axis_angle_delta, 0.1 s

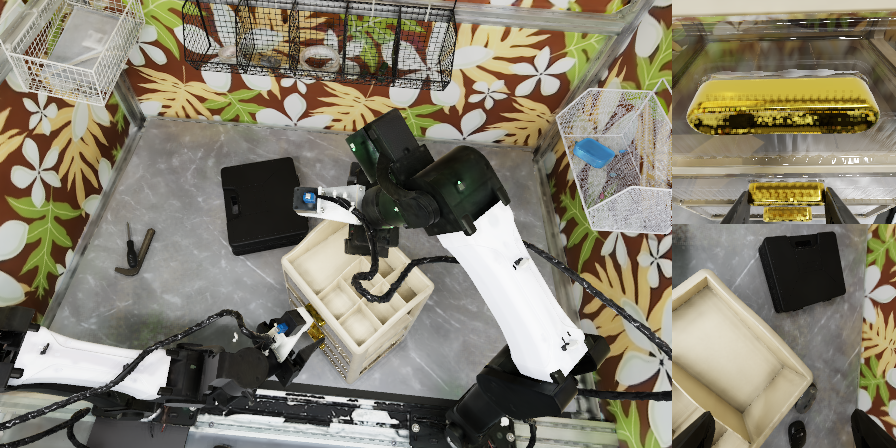R 252 -58 351, 38 36 -85, 91 2 41, 83. L 128 1 135, 64 -67 -37, -72 -69 -1, 48. Camera -91 -46 887, 52 2 -86, 9 -100 3

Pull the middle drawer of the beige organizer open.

right position: 0.0 0.0 0.0; rotation: -0.29 0.92 -0.27 0.1; gripper: 8.3
left position: -2.1 2.4 0.1; rotation: -0.55 -0.63 0.55 0.7; gripper: 4.2
